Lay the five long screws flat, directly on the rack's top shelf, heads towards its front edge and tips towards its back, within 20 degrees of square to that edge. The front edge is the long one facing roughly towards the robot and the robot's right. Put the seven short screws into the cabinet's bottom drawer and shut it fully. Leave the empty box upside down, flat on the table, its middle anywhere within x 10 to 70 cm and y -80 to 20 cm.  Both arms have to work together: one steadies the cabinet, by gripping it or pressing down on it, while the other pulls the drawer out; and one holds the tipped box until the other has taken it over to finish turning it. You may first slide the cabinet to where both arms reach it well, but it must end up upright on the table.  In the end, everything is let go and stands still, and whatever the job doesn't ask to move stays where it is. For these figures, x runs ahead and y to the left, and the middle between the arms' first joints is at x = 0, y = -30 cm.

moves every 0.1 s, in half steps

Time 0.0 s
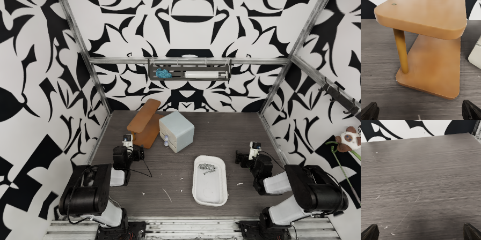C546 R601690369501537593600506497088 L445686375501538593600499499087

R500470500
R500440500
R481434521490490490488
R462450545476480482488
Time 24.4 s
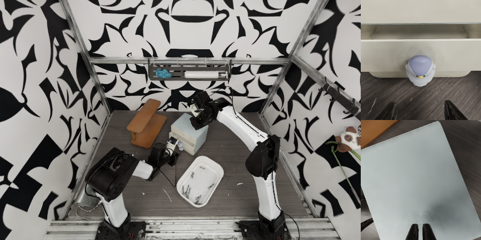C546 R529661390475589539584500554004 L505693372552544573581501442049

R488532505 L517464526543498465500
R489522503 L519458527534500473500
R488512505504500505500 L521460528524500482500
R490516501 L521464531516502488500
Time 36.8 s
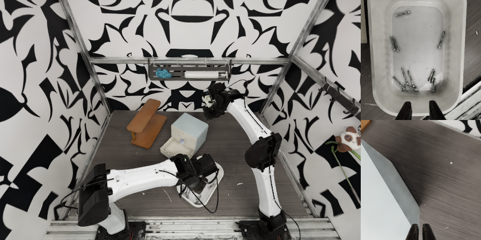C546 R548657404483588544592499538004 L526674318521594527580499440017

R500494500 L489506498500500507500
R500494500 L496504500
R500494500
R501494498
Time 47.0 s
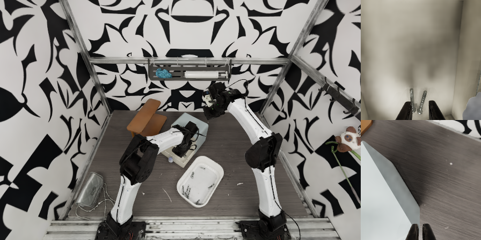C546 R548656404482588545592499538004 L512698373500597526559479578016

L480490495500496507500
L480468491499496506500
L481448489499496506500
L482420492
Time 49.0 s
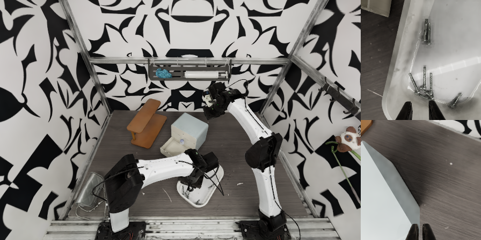C546 R548656404482588545592499538003 L520687324495598518594511468016

L496484500505506499500
L496486500
L497494498
L497500498
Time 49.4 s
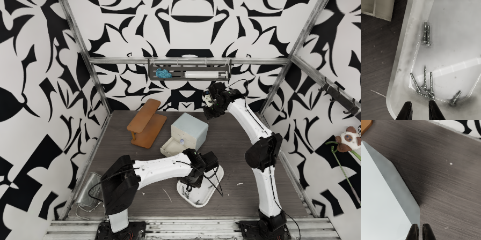C546 R548656404482588545592499538003 L520685324496598520594511466016

L497502498
hold
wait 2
L499524495500496500500
L499546490
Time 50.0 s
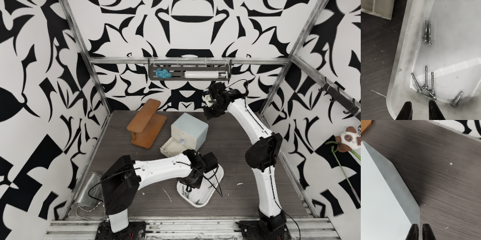C546 R548656404482588545592499538003 L519687323495598520593512466016

L499566490500494500500
L506568497499492497500
L512566503500492496500
L515568506500494496500
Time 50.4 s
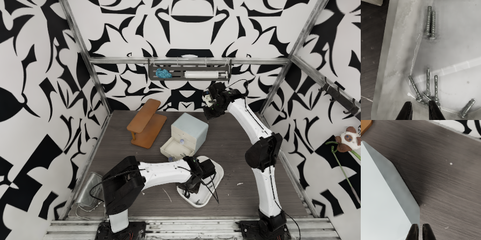C546 R548656404482588545592499538003 L517695322494598520593512467016

L511558504
L511544504
L511528504
L508522502
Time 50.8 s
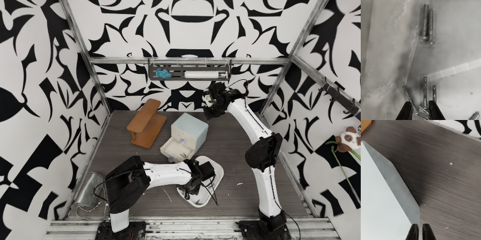C546 R548656404482588545592499538003 L519700322496598521594511467016

L504520500
L501520498498496503500
L499520497498494503500
L499520497498496503500
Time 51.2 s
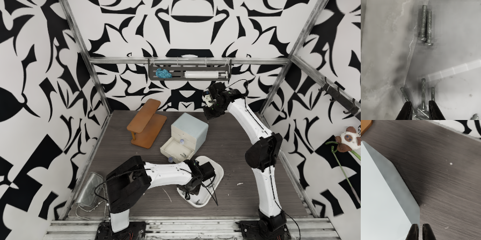C546 R548656404482588545592499538003 L519701322496598521594511467016

L498516499
L500508500
hold
hold
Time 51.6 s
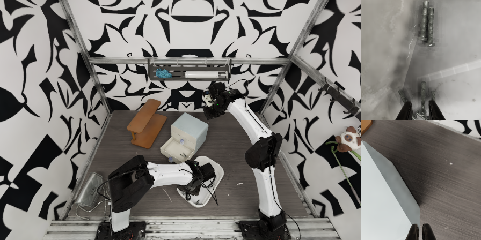C546 R548656404482588545592499538003 L519702322495598520594511469016

L500508500
L500516500
L498520499
L498522499
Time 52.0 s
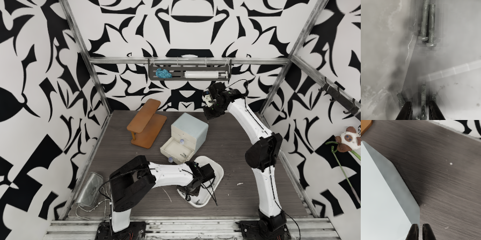C546 R548656404482588545592499538003 L519704322495598520594512469016

L502514501
L503508502
L500508500
L500508500
L500508500
L500508500
L499508502
L500508500
L500508500
L500508500
L500508500499500502484
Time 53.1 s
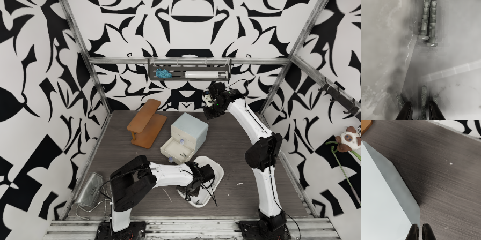C546 R548656404482588545592499538003 L519705322495598521594511469010

L500508500499500502484
L497508501
L494508499
L494500499
L492492498
L494466499
L496442500
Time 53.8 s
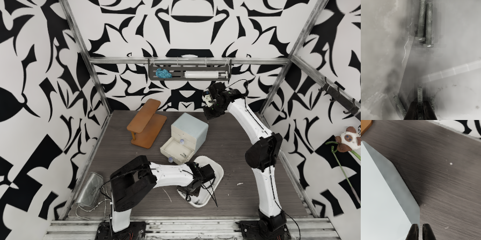C546 R548656404482588545592499538003 L519704322494598520594512468003

L497410501
L501384503
L497384501
L492396498
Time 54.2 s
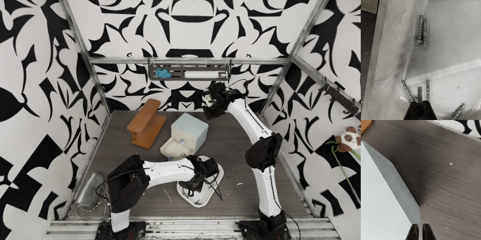C546 R548656404482588545592499538003 L521693323495598520594511469003

L484430495
L484454495
L488466497
L496466500
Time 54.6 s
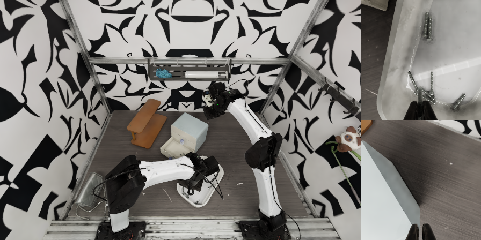C546 R548656404482588544592499538003 L519690322492598519594514468003

L499466502
L501466503501500494497
L501468503501500494497
L501478503
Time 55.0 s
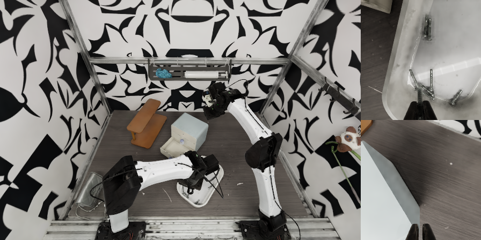C546 R548656404482588544592499538003 L519686322494598520594512469003

L500490500
hold
hold
hold
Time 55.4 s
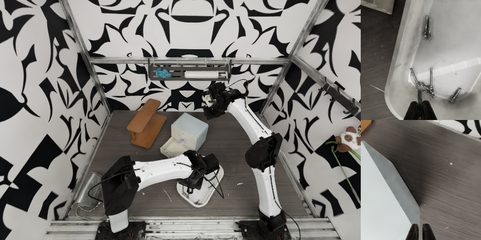C546 R548656404482588544592499538003 L519685322494598520594512468003

L503504499
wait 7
L510474536506488494497
L517444570510476487497
L516426616514460480497
